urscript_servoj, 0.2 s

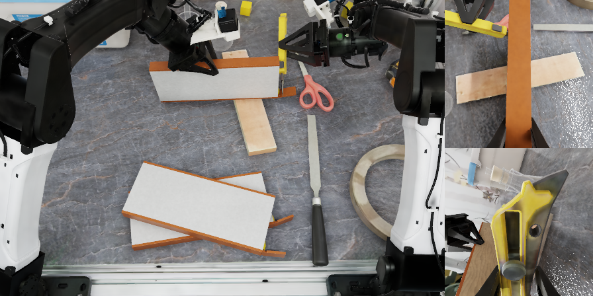R joints -3 139 106 -39 -72 -2, 504 -167 84, 14 95 -30, 31 -33 -89, 36. L joints -25 131 116 -54 37 59, 425 -5 115, -1 -64 -77, -100 3 -1, 22. Camera -119 -8 727, 50 -2 -87, -1 -100 2
servoj([-0.0535, 2.4323, 1.8425, -0.6735, -1.2606, -0.0427]) # right
rq_move(159) # right
servoj([-0.4345, 2.2883, 2.0169, -0.9504, 0.6451, 1.0277]) # left
rq_move(196) # left

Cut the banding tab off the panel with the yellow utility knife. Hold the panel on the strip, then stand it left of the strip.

servoj([-0.0533, 2.4580, 1.8262, -0.6519, -1.2597, -0.0389]) # right
rq_move(254) # right
servoj([-0.4348, 2.3163, 1.9890, -0.9728, 0.6049, 1.0265]) # left
rq_move(255) # left
